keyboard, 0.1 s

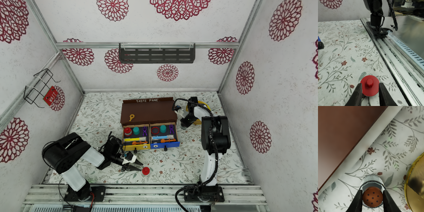R 162 849 553, -23 94 25, 71 -1 70, 28. L -115 837 263, 92 28 -26, -27 -1 -96, 25. Camera 894, -1 77 64, 100 1 0

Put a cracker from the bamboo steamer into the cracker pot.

R> x8
